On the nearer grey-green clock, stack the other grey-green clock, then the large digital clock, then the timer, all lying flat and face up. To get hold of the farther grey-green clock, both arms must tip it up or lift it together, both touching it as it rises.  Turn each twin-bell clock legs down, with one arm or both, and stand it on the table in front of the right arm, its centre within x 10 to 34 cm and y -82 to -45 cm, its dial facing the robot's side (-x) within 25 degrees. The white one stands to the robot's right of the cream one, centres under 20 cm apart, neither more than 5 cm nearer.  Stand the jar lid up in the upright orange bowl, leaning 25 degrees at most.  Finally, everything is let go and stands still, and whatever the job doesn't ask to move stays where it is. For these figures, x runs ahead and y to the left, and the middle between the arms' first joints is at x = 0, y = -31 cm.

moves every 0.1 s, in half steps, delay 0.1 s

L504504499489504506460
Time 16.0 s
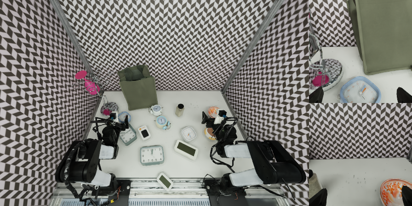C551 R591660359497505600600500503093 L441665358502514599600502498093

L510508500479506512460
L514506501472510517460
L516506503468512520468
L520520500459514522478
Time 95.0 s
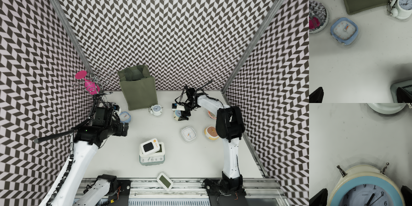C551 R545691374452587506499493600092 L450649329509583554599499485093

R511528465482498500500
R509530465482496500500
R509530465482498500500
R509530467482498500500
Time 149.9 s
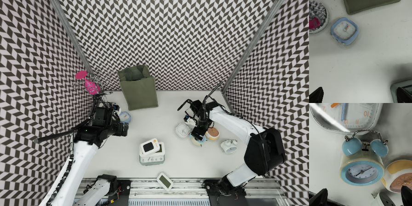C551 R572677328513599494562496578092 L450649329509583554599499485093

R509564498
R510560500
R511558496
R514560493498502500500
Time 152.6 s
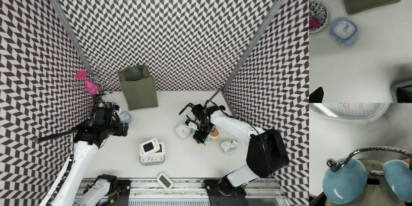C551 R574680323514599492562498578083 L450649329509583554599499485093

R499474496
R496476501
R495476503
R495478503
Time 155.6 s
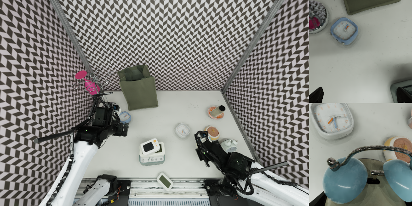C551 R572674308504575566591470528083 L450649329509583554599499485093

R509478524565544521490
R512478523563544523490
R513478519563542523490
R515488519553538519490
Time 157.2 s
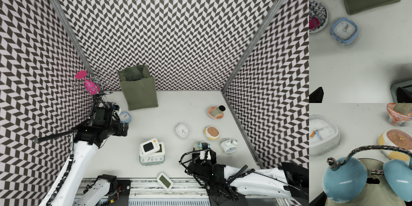C551 R572688309516547587598479493083 L450649329509583554599499485093

R512506511516506499490
R513504507513506498490
R513504505509504498490
R514504503507504497490
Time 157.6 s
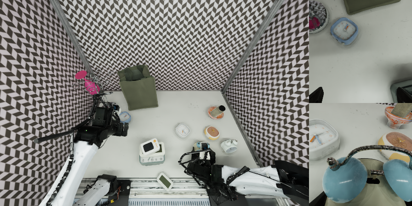C551 R571688310517543589598480491083 L450649329509583554599499485093

R514504503507504497490
R514504501507504497490
R514504501507504497490
R514504501
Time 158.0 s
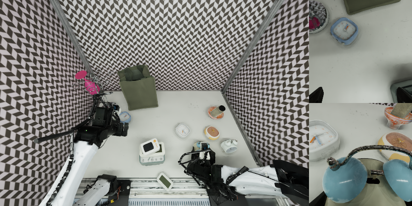C551 R572688310518542589598481490083 L450649329509583554599499485093

R512504500
R508504500
R504504499
R502504498
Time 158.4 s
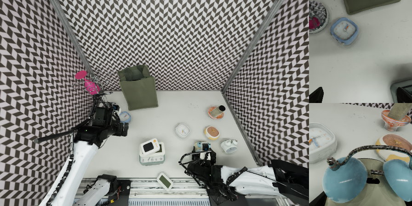C551 R573688311519539590597480488083 L450649329509583554599499485093

R502506498
R502504498
R502504498
R500504498
R500504498
R500504498
R500504498
R500504498
R500504498
R500504498496498499508 L526504511502516500460
R500502498 L555506523504530499460
L552506525504530499460
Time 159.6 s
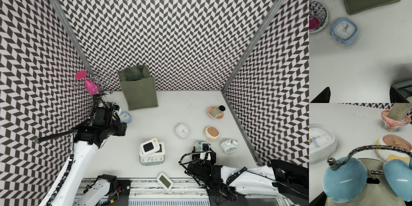C551 R573688311519539590597480488083 L451649329510583554599499483064

R500500500498500500514 L567508532506538499460
R500500500500500500509 L575506535509542498462
R500494502502500500506 L563504531509536498481
R497486506508502502500 L573502533509542498500
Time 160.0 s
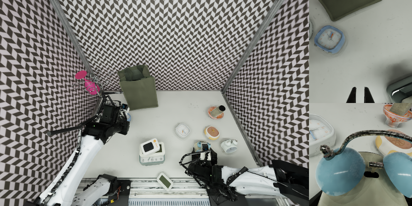C551 R574690310518543588597478491092 L461652334520583551593500464004

R495484507508502502500 L579498536511546496500
R495484507508502502500 L567496532511538496500
R500480500508504502500 L577492535513542494500
R503478494508504502500 L580486540515546495500
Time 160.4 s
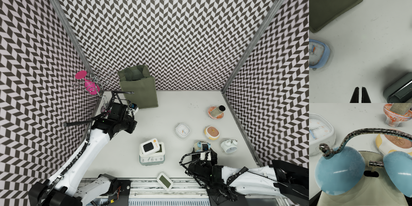C551 R574690310518543588597478490092 L469655337528583548587499450003

R504480493506506501500 L570486536513540494500
R502480490506504501500 L577488535513544494500
R500478490506504501500 L583488535513546494500
R500482492 L571486530513540494500
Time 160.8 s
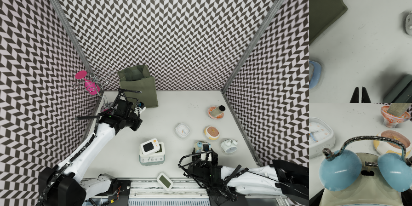C551 R573688308519542589597479489092 L480656342539581543574500433003

R500482490 L579490532513544494500
R500482488 L581494532511548494500
R500482490 L570490528511540494500
R502480490 L575498523511544494500
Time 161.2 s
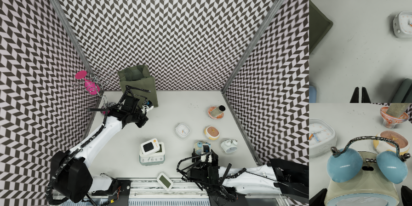C551 R573687307520542589597479488092 L488657346546580538562502422003

R502478488 L578502517511550494500
R499474485 L590508522512558492500
R499472485 L592516518512562492500
R501468486 L588522511512562492500
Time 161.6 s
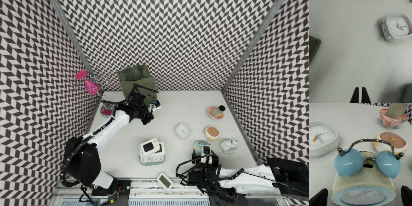C551 R571684304519542589597481488092 L500660350555579528541504409003

R505466485 L586520507512564492500
R503464484501502494500 L588518507512564490500
R505464485501500494500 L587520505512566492500
R505462485500502492500 L584526498507566493500
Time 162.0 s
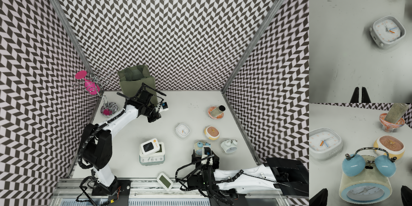C551 R570679303518540590598482488092 L510664353562577517518508402003

R507462487498502491500 L581532491505566495500
R504458489498502491500 L576536486503564494500
R504454489498502491500 L573538482501562496500
R504452491498500491500 L565540478499552496500
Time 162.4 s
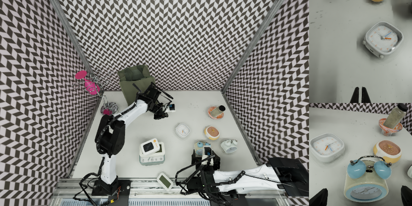C551 R568674301518539590598481488092 L522669357566575503489514402003

R505454493498500491500 L556540474497542495500
R507460493498502491500 L545538470494532497500
R509474494498502491500 L530524473493522496500
R507478493497500493500 L525520478493514496500
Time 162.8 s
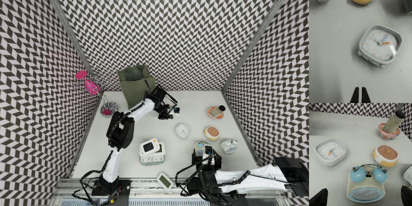C551 R567668301519539590597481488092 L530674356565575493472516405003

R507482495 L523520478493510496500
R503480494 L524522480493510496500
R501480496498500498500 L526526481493508496500
R501482496 L525528485493508496500
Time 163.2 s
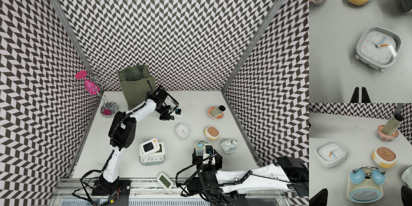C551 R567666301519539590597480488092 L532676355565576491469516406003

R501482494498500500500 L523524486493506496500
R501482494 L523524486493506496500
R501484496 L521520488493506496500
R505488497 L519516487493506496500
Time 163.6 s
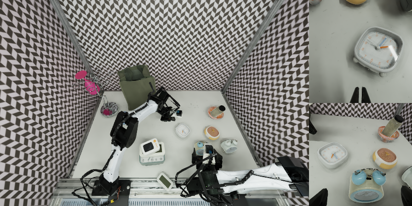C551 R566664301518539590598482489092 L534678355565576490467516407003

R505492497 L514512489493504496500
R507492495 L512510490495504495500
R507492497 L512508490495504495500
R507494497 L513508488493504496500
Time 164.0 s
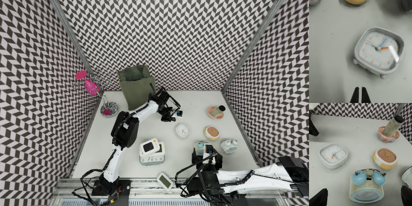C551 R566663301518539590598482488092 L535679355565575490467516407003

R505494497 L509510485493504496500
R503498496 L506510489492504498500
L504504493
hold
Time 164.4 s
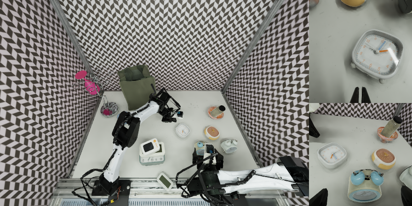C551 R567662300519540590597480489092 L536680354566574487466514407003

hold
L498496500
hold
hold
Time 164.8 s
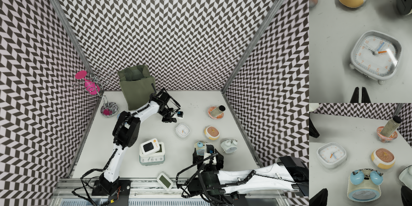C551 R567662300519540590597480488092 L536680353566574486465513407003

hold
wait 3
L500520502
L500540500
L502556500
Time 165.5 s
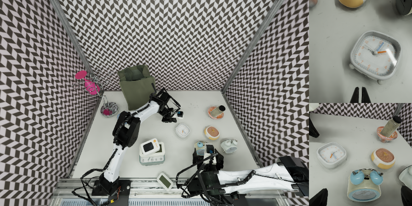C551 R567662300519540590597480488092 L536680353566574486465513407003

L500570498
L500568498
L500560500
L504542499
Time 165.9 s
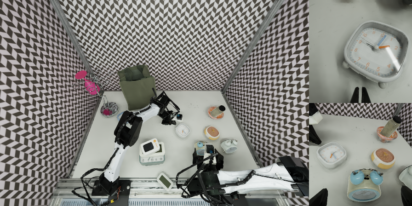C551 R567662300519540590597480488092 L536689353565574485465512407003

L507530497
L509522494
L511518488
L517516485
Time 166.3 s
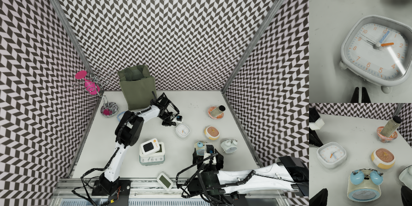C551 R567662300519540590597480488092 L537692353566574486465514407003

L520516483
L525514485
L527514485
L529516485499494504500
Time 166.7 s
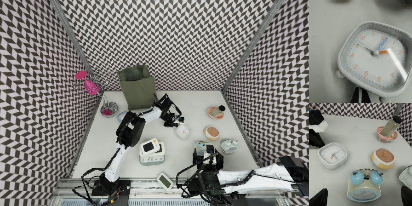C551 R567662300519540590597480488092 L541692350567573485464514408003

L529514487501494504500
L531514490501494504500
L530512494502494502500
L529512496502492502500
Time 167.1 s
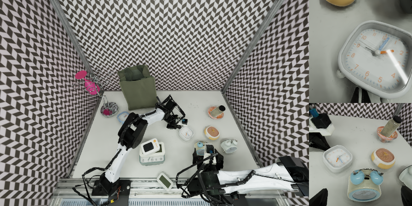C551 R567663300519540590597480488092 L546692347567573484463513408003

L531508498504492503500
L524504503504494503500
L517504507506494503500
L508506512504494503500
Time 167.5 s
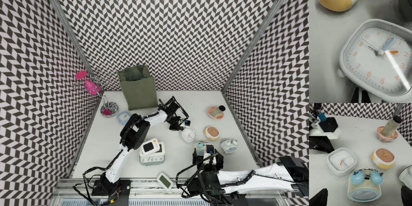C551 R567663300519540590597480488092 L550693344566573483463512408003

L502506513504494503500
L494500519504494503500
L484492528504494503500
L477474532504494503500
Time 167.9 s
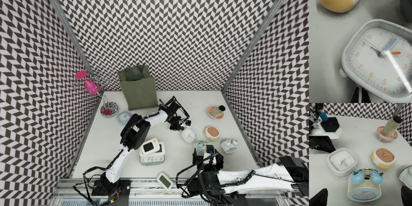C551 R567663300519540590597480488092 L550693345566573484464513408003

L471464533504496503500
L462448537
L461434535
L461418533
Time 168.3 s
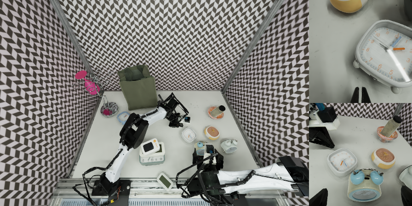C551 R567663300519540590597480488092 L547686351566573486466514407003

L460412525
L469436512
L476462499
L482486488495502503500
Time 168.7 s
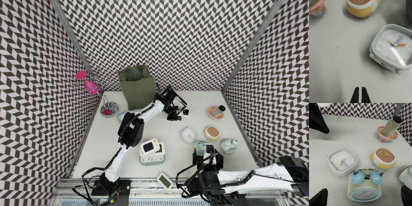C551 R567663300519540590597480488092 L544677356566574488466515407003

L488488489
L493486495
L494484497
L496484499
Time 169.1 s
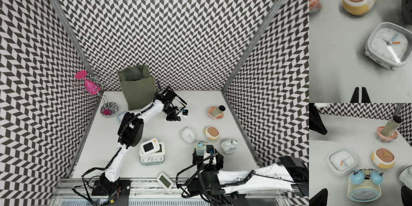C551 R567663300519540590597480488092 L543678354565575486466512407003

L498482500
L498484502
L498484502
L497484504
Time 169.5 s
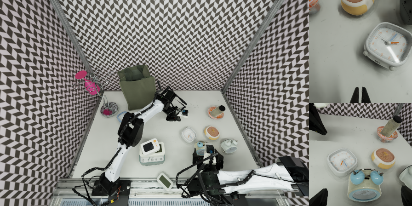C551 R567663300519540590597480488092 L543678354565575485465512407003

L498486502
L500492500
hold
L500504498
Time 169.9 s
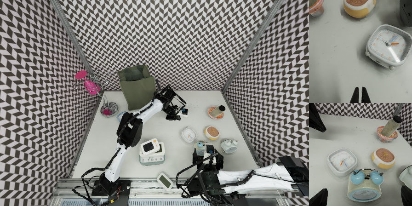C551 R567663300519540590597480488092 L543675354566574487466514407003

L500506498
L500506498
L500506498
L500506498
L500506498
L500506498
L500506500
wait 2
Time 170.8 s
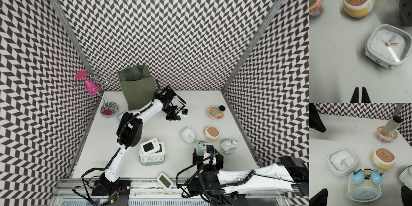C551 R567663300519540590597480488092 L542675354566574486466513407003

hold
L475490501500492500540
L451480503500482500540
L434466505500474500540
L437448518507472497540
